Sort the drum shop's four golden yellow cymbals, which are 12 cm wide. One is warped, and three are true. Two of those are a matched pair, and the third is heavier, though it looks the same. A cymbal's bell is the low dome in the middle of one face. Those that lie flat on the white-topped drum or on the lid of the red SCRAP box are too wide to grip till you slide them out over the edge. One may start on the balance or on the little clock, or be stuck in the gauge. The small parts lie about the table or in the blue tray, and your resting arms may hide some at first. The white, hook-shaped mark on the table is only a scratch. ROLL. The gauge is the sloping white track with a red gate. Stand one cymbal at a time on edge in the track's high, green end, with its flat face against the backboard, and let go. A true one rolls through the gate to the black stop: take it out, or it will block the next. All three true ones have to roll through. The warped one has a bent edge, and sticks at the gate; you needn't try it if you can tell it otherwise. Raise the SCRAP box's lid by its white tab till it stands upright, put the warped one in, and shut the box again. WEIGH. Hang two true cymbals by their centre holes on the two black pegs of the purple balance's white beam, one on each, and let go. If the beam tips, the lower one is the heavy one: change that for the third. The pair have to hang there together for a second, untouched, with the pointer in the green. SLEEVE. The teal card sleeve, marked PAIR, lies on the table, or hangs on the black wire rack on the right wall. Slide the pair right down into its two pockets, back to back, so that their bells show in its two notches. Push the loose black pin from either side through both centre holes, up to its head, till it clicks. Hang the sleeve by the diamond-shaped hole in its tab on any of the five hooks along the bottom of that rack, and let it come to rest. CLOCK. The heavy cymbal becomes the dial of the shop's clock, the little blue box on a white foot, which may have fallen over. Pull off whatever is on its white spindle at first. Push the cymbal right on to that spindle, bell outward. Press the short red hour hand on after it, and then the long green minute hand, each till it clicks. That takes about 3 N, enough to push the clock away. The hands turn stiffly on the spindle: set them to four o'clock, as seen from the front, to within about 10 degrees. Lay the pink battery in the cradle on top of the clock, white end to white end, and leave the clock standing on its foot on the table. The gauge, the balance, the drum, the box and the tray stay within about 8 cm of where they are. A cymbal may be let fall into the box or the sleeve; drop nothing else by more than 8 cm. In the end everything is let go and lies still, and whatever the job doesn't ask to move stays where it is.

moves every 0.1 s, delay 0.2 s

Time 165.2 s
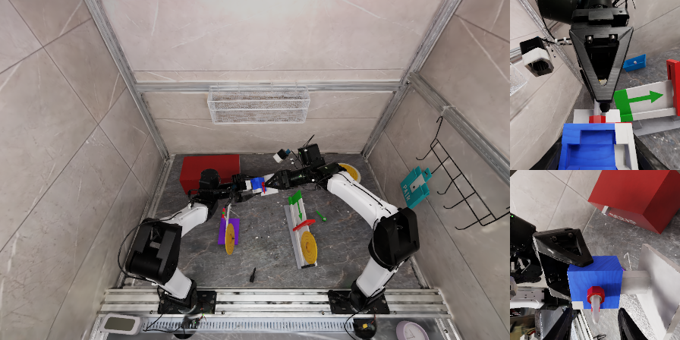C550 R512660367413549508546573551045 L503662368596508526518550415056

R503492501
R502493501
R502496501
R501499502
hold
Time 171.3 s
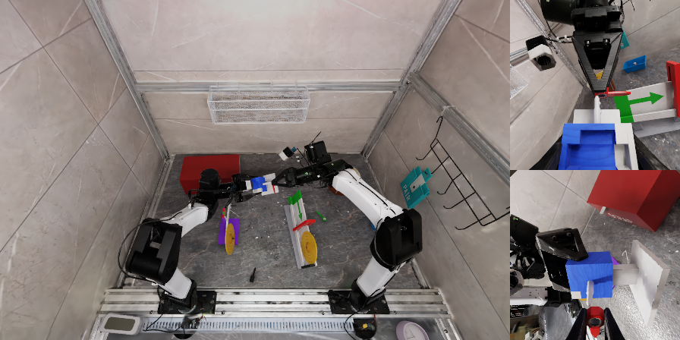C550 R518659368414550508547574547017 L503661368596507526519551416056

R508479499506500503490 L502503498
R506480498505500503490 L502503498
R505482498505500503490 L502503498
R504483498504500503490 L502503498
R504483498504500503490 L501503498
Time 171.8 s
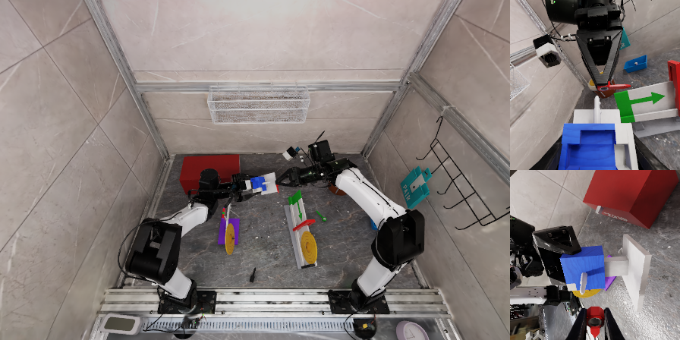C550 R520658368414550509548574547017 L503661368596507526519551416056

R504483498504500503490 L501503499
R504485499504499503490 L500502499
R502490499503499502490 L500502499
R500495500
R499498500
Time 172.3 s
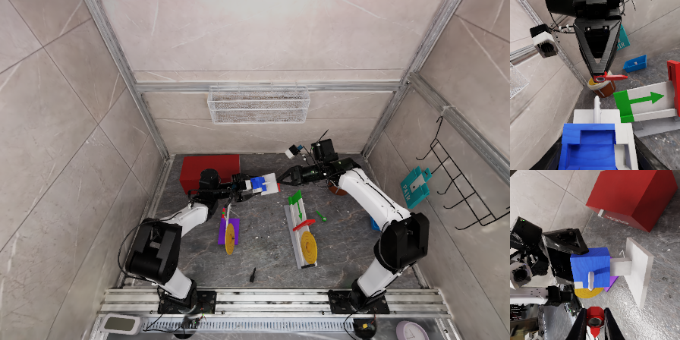C550 R522654368413548511547573549017 L503662368596508526518550416056

hold
hold
hold
hold
hold
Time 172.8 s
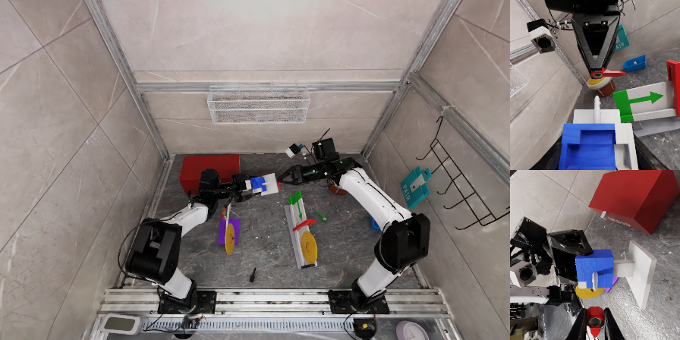C550 R521653368413548511546573550017 L503662368596508525518550415056

R506506500503501496490
R512511499506501493490
R525518496507503488490
R537524494508506485490
R541529492506508484490
R542534492504508483490
R541537492502508483490
